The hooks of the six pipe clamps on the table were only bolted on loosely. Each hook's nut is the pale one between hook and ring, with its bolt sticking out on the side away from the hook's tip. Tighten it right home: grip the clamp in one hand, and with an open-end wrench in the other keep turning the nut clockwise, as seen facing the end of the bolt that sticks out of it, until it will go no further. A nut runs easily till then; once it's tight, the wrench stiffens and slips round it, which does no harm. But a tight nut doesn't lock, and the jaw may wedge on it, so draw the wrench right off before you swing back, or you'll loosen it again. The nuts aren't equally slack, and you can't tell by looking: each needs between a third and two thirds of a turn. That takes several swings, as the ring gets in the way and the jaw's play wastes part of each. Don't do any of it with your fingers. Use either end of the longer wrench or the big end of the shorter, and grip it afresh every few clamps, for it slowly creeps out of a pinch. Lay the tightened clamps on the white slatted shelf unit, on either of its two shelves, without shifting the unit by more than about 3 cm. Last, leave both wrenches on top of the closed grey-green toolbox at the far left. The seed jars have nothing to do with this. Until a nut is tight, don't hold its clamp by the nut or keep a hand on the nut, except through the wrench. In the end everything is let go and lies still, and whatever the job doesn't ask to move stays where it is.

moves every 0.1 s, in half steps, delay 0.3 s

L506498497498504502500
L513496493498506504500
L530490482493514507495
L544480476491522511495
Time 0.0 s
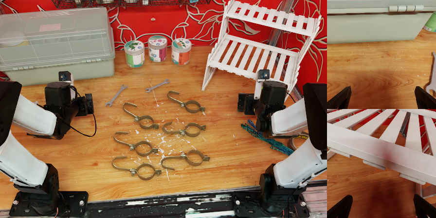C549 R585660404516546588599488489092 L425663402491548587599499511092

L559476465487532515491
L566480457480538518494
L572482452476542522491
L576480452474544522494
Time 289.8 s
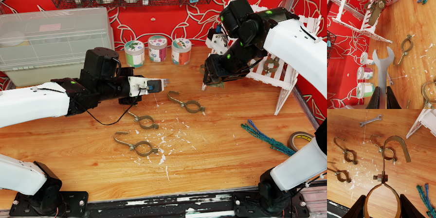C549 R539625386474591533593515533050 L490630387563546563509576435010

R539500581549550488490 L409542485449458512490
R541496582549552488490 L409542483447458512490
R544494578549552488490 L407542480449458512490
R544490576551552486490 L409542479449458510490
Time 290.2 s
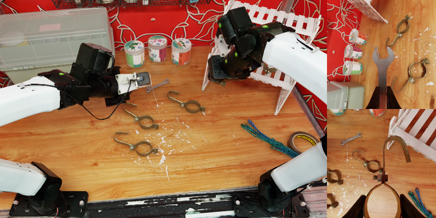C549 R544628394489585551599504514050 L478633387548562562520561424010

R546494576549552486490 L410550475447460512490
R546496576547550486490 L410554473445462512490
R549502584543546487490 L410564471445462512490
R551504590539542487490 L412572467445464510490
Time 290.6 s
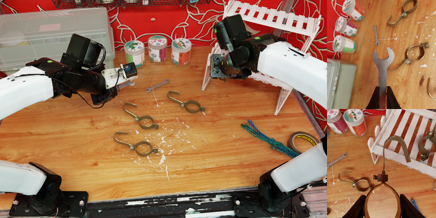C549 R549629402505574567600499494050 L465635387534574558535547419010

R542500572531534490490 L441562465457474507490
R548498574527530492490 L447560466459476505490
R550496580525524492490 L446558468461476505490
R550498580523522492490 L442560471461476505490
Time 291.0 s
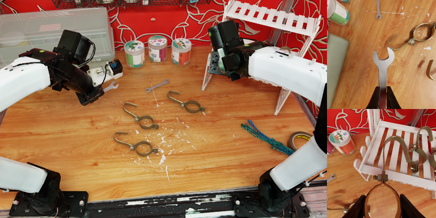C549 R553631412520563575597496477050 L451641387520586548550533420010

R549496588521520492490 L438564469457474505490
R544488594523518492490 L438564467457474505490
R541482590523516492490 L446562468460476503490
R539490581521514492490 L443562465458474503490
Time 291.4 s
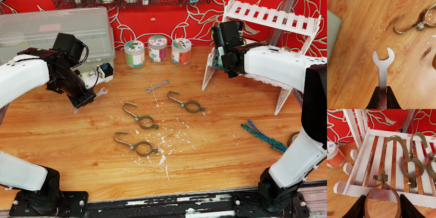C549 R560634421528559576595496468050 L443647385513591539559525423010

R536496571519514492490 L437564465455472504490
R529496557517512493490 L447554466460476503490
R522502544515510493490 L445556463459476505490
R517504532513508493490 L447552464462476503490
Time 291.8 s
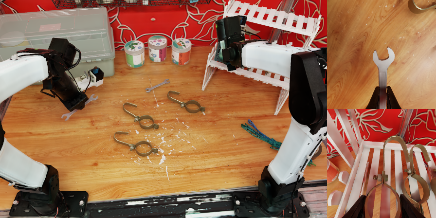C549 R565635432533555577593497463050 L434655384507596527569516429010

R514504525513508493490 L453546464464478503490
R514510521510508495490 L459548463466482503490
R515516517508508495490 L469544463468486503490
R515518513506508495490 L475540466472488502490
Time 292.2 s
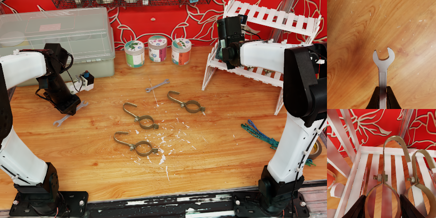C549 R566636437534553578592498461050 L425662384502599516577508437010

R515522509507508493490 L481540466474490500490
R515522507505508492490 L488536469478492500490
R518522505505508492490 L494536469480494500490
R518522505503508492490 L496532470482496501490
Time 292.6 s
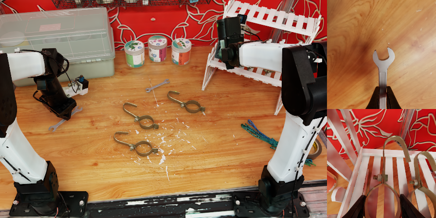C549 R566636438534551579592499461050 L420667383500600508581504441010

R518520505503508492490 L497534466482496499490
R518520505503508492490 L499538462480496498490
R518520505503508492490 L499544458478496498490
R518520505503508492490 L500542456478496498490
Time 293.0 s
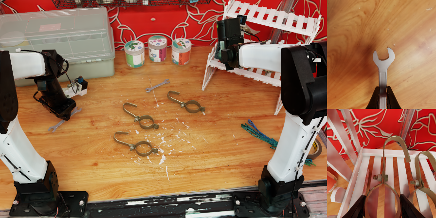C549 R566637438534550580592499461050 L419669384500600508582505442010

R516516503502508494490 L500540456478496498490
R512506501502506496514 L500534456478496498490
R506494500504504498511 L500530456478496498490
R504496500502502498510 L500528456478496498490
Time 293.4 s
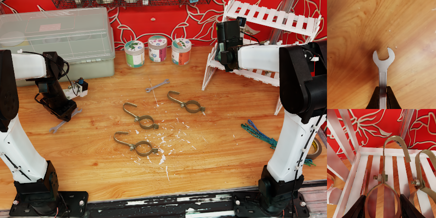C549 R567639439535550579592498460050 L419671384500600509582505443010

L500528454478496498490
R500506496 L500528454476496498490
R498508496 L500528452476496498490
R498506496 L499522458480498498490
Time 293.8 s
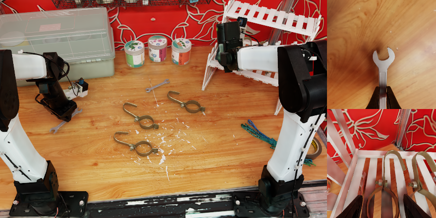C549 R568638440538547580591498458061 L419671385499600509582506443010

R498504498 L501512468486498499490
R498504498 L500504480490500499490
R498504498 L501500492
hold
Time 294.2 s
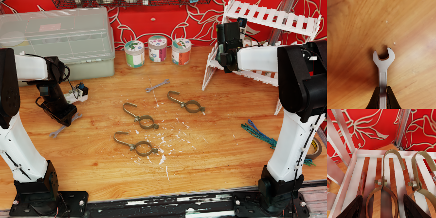C549 R568639439538547579591497458061 L419674381500600503582502443010

hold
hold
hold
hold
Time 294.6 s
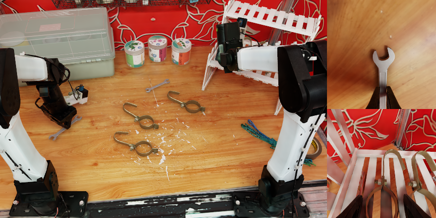C549 R568639439538547579591497458061 L419675379500600500583500444010

R496494500 L500500502500500500523
R496488498 L500500502502500500523
R489474483 L500500502502500500519
R482462470 L500498506
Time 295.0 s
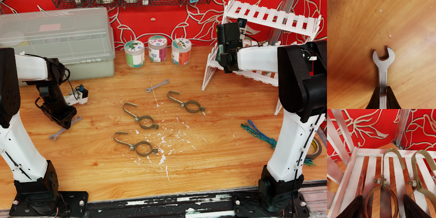C549 R568639439538548579591496458061 L419675379500600499583499444012

R472450450 L500498506
R462444431506500502500 L500498506
R466450431506502502500 L500498506
R470462427506506502500 L500498506
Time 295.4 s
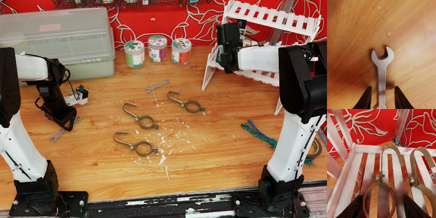C549 R568639436538550578591494459061 L419675379500600498583499444033

R474472424504508500500 L500498506
R471478413504508500500 L500498504
R481476434504508500500
R481476436506506500500
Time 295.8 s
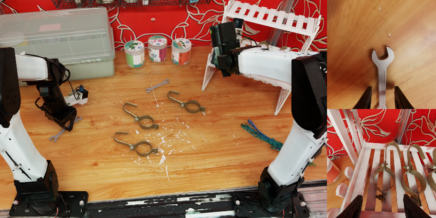C549 R561633426536549579592496461061 L419675379500600498583499444033

R479480432506504500500
R472484427
R464488429504492500500
R459494432504486500500
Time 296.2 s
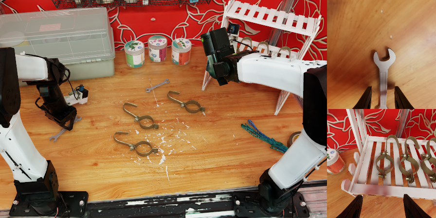C549 R556632416535550579592496462061 L419675379500600499583499444033

R453508438500474498500
R446512445500466498500
R441514455500458500500
R431512458500452502500
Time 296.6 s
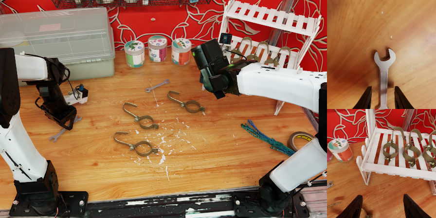C549 R548633405528550582595495470061 L419675380500600500583500444033

R423510462500446504500
R417508463500444504500
R415510461500442504504
R413510459500440504500
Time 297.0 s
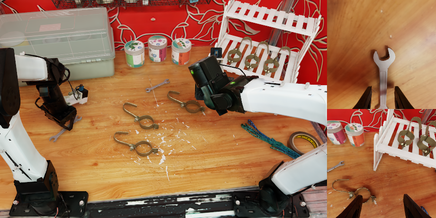C549 R542638397516553583599491487061 L419675379500600500583500444033

R423504466502448506500
R434496473502456506500
R440492477503462508500
R444492477503464508500
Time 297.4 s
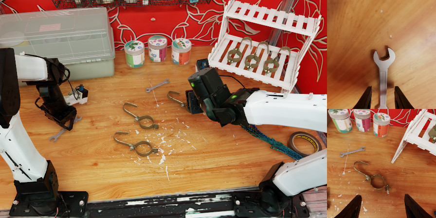C549 R531644389491557582598490517064 L419675379500600500583500444033

R446494476503464508500
R448492476501464508500
R446490476501464508500
R446490476503464508500
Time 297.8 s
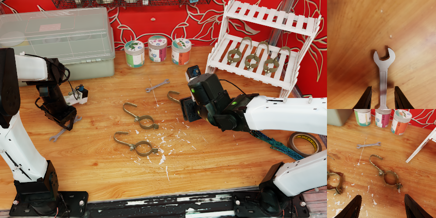C549 R524647385477559577593490535064 L419675379500600500583500444033

R446492474503464508500
R446496472502464506500
R446496474502466506500
R444496473502466506500
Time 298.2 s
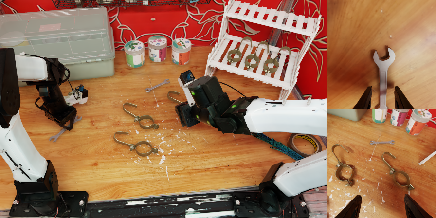C549 R519649382466561571587491549064 L419675379500600500583500444033

R437508465500458506505
R427516456498448504505
R420520449496442504500
R414518445496438506500
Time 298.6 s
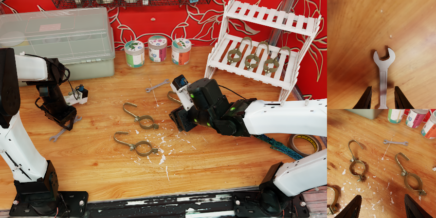C549 R514651378456562565579492561065 L419675379500600500583500444033

R410514443498438506500
R408508444497438508500
R427494460501454510500
R428484468503458512500
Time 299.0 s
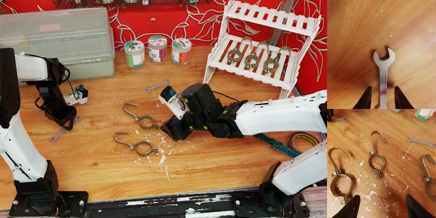C549 R505657371443566549561494579068 L419675379500600500583500444033

R430476472503462514500
R430480472503462512500
R444480477503470512500
R449480480503474512500
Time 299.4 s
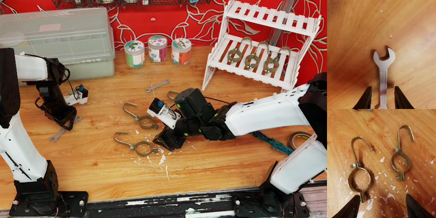C549 R498663365436569533543497590068 L419675379500600500583500444033

R451478482503476512500
R451478484501478510500
R453478484501478510500
R457480484501480510500
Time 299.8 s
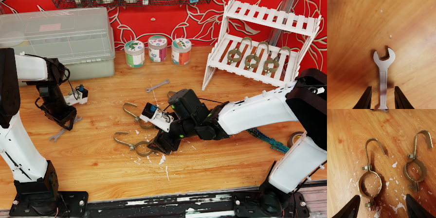C549 R493664361432569524532499595068 L419675379500600500583500444033

R465482487501484510500
R465484485501484510500
R463482487501484510500
R463480489501486510500
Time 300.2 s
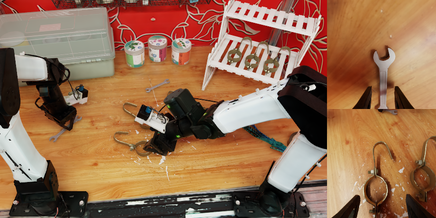C549 R490665360430569518525500597068 L419675379500600500583500444033

R465476491503488510500
R468474493503490510500
R472474496503492510500
R472476498503492510500
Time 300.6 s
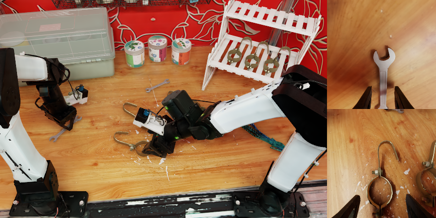C549 R489666358429569515521501598068 L419675379500600500583500444033

R474476498503492510500
R474476498503494510500
R478478498501494508500
R484486497502496506500
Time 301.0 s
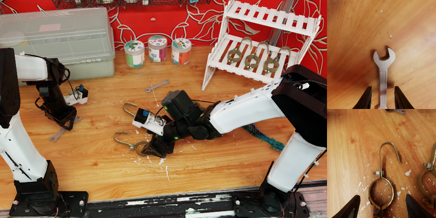C549 R488666358429569514520500598068 L419675379500600500583500444033

R494494500
R500502498
R502504498
R502504500
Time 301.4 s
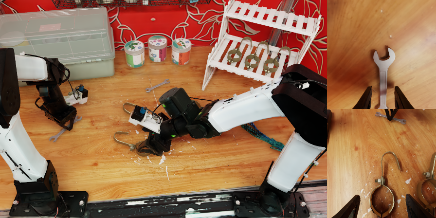C549 R485662358426566513517500599068 L419675379500600500583500444033

R502504500
R502504500
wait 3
R502508500
R502516500
R502530500498498498500
R504542498
R506536498
R508534499
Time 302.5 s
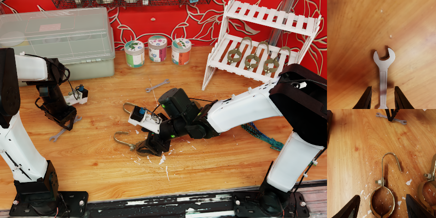C549 R485663358425565513517500599068 L419675379500600500583500444033

R506526500
R504526500
R506522500
R506516502
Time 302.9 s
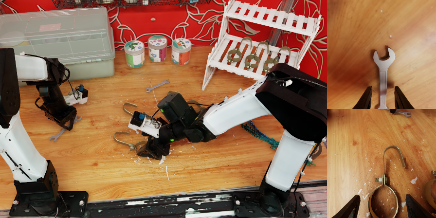C549 R485669358426567511516500599068 L419675379500600500583500444033

R506516500
R508522501
R508524499
R508520499
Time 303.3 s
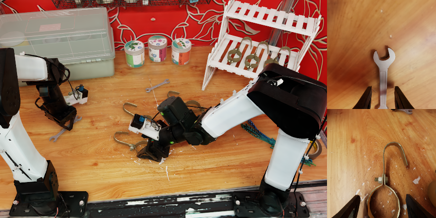C549 R484671358426566511516500599068 L419675379500600500583500444033

R506516500
R508512501
R510510499
R510508499
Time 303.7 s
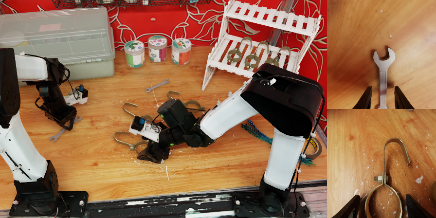C549 R484674358426566512515500599068 L419675379500600500583500444033

R510508499
R510508499
R508506499
R504504498
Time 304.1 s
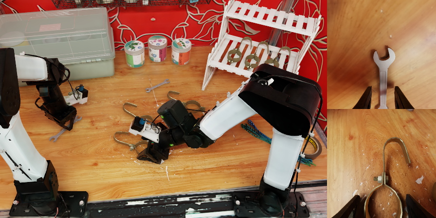C549 R484674358425566512515500599068 L419675379500600500583500444033

hold
hold
R502500502500500500460 L500502498
R502500502500500500460 L498506498
